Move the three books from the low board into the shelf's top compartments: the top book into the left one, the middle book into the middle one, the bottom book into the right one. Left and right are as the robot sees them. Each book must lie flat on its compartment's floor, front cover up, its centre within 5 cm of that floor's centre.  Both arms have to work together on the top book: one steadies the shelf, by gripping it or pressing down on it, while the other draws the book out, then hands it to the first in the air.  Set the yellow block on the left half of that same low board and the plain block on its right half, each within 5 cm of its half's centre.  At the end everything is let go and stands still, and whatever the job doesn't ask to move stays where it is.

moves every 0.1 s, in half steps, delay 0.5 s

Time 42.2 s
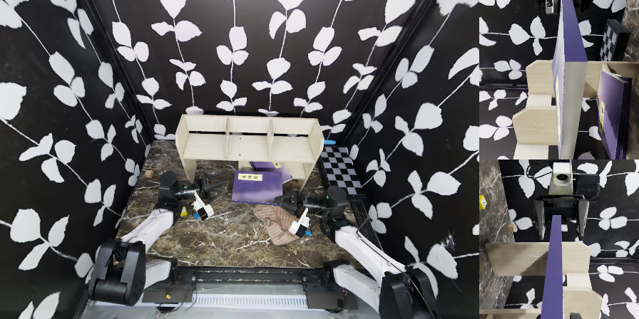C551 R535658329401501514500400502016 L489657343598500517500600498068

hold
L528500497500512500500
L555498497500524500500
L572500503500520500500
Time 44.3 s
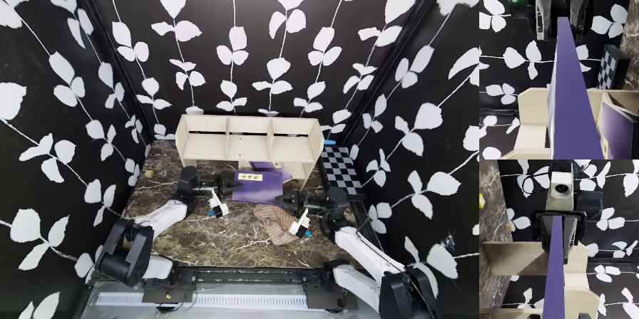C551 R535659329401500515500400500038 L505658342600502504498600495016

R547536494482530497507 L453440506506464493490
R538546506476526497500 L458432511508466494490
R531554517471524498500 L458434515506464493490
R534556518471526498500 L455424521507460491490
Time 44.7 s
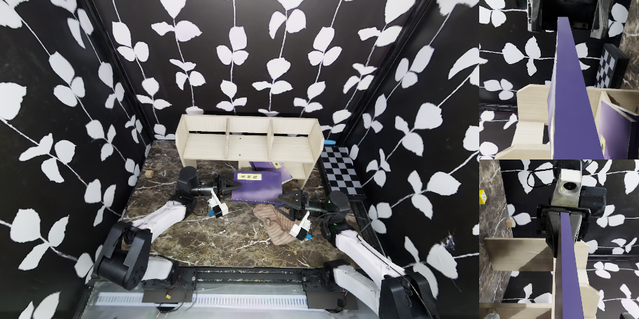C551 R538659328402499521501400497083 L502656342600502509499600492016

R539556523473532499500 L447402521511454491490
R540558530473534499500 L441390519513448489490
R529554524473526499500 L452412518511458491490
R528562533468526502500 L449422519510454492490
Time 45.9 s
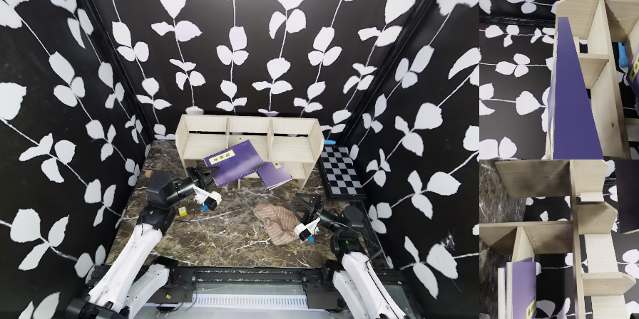C551 R556669336421505561501400509090 L483633347579500561504600495016

R535554537475542510500 L418432548518422497490
R535550537476542510500 L411440552515414498490
R538548535478544511500 L423442539515420498490
R529538524483532510500 L443442519518442497490
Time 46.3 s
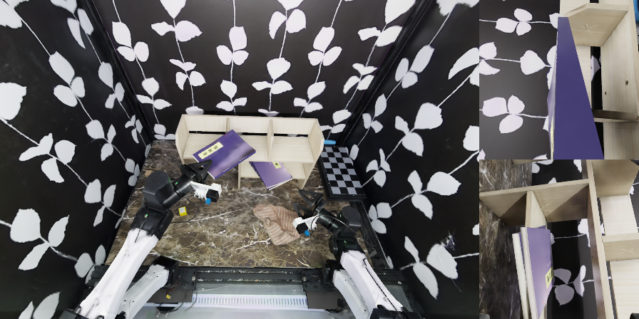C551 R562675342433509574505402517090 L479630350565503576503600494016

R527536522483530510500 L445444512518446495490
R526532520485528508500 L448448508516448494490
R522532518485528508500 L450448507514450494490
R516528511488520507500 L459450505514460494490
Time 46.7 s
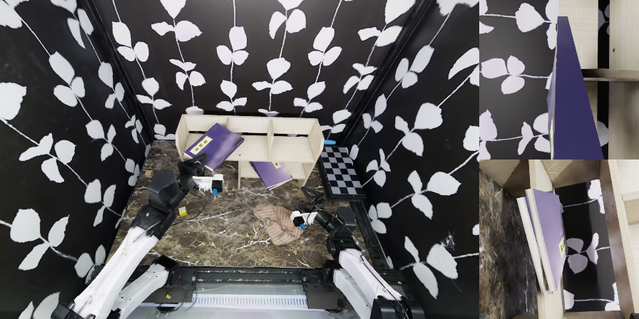C551 R566680347447514584512404524090 L473628356539506592499600494016

R514528508488518507500 L457452505515464492490
R515526506490516506500 L458454501515466492490
R513530506488516505500 L463456500513466491490
R513530506488516505500 L465456499513466491490
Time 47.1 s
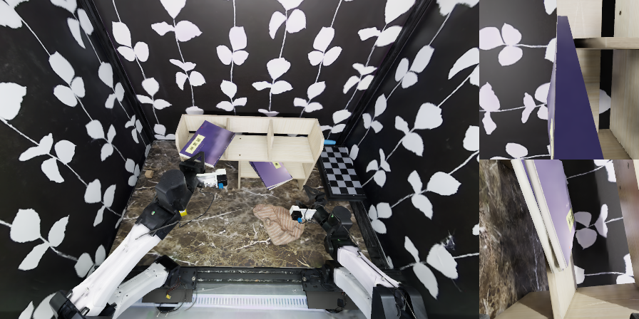C551 R570684351459518589518406527090 L471628357521507597496600494016

R510530507488516507500 L465458501513466491490
R509528505490514508500 L465460499513470491490
R506522502490510506500 L467460499513476491490
R503516497493506504500 L469462498513480491490
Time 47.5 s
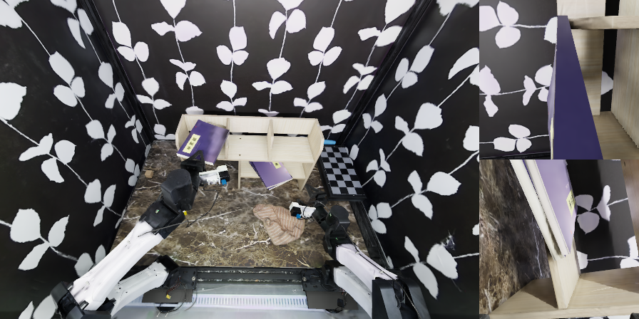C551 R572686353466519592522406527090 L469627358510507599495600493016

R499516496493502502500 L476454496516486488490
R497516495493500502500 L481446495519490484490
R497516495495500503500 L483442495519492483490
R495516495495500503500 L485442494519494483490
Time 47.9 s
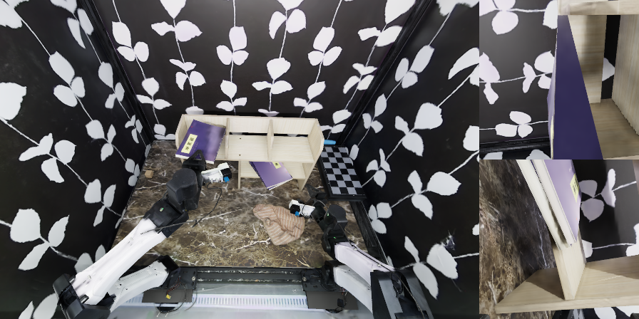C551 R574687355472521594526408528090 L467628358500509600493599491016

R495516495493500502500 L487442494519494483490
R496518493493500502500 L487440494521494483490
R496520493491500502500 L487438494522494481490
R496520493491500502500 L487438494522494481490
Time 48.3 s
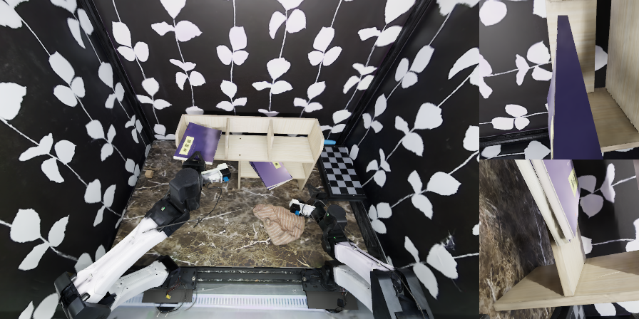C551 R574687355473521594526408528090 L466629359497511599491599489016

R496520493491500502500 L487438494522494481490
R496520493491500502500 L487438494522494481490
R496520493491500502500 L487438494522494481490
R498520493491500502500 L487438494522494481490
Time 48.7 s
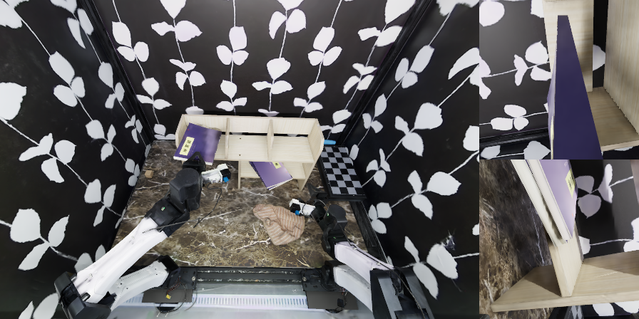C551 R574687355473520594526407527090 L466630358497511599490599488016

R498518493493500502500 L491442495521496483490
R499512496 L493452496517498484490
R499508498 L495462496514498487490
R499506498 L497468497513500489490
R499506498 L497470497513500489490
R499506498 L497470497511500489490
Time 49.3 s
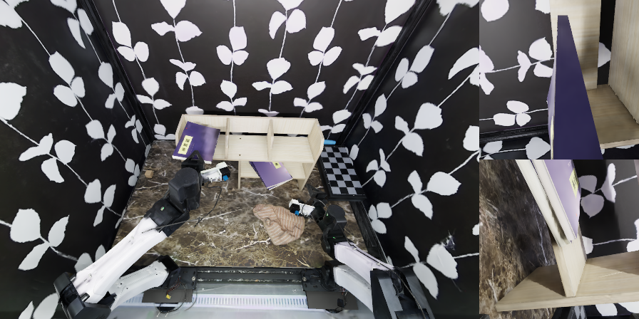C551 R574688355473522594527408529090 L465627358495508600492599491016

R499506498 L497472497511500489490
R499506498 L497472497511500489490
R501506498 L497472497511500489490
R501504498 L497474497511500491490
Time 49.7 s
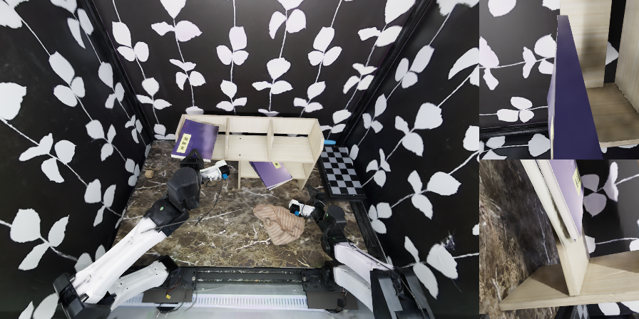C551 R574689354473522594527408529090 L465626358494507600494600493016

L497472497511500489490
L497472497511500489490
L497472497511500489490
L497472497511500489490
L496502501514508487490
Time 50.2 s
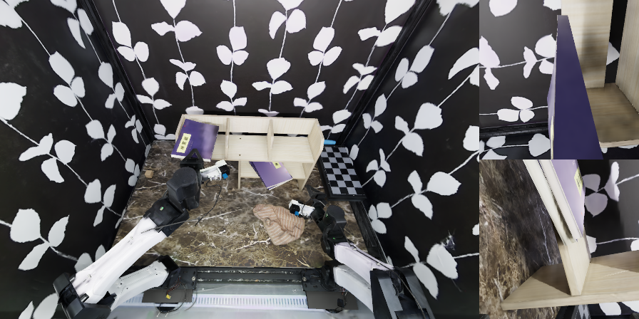C551 R574689354473522594527409530090 L465626358494507600494600493016

L495534505516516486490
L498542506513516489490
L510564515505514495490
L523566523503514497490
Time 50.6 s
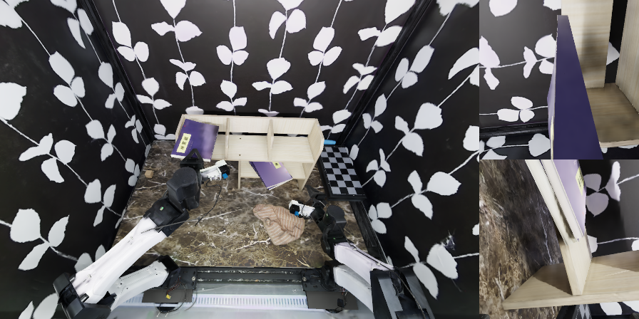C551 R574689354473523593527409530090 L465625358494507600494600493016

L524580527501512498490
L516564523500508500490
L513566520501506498490
L509564519504506495490
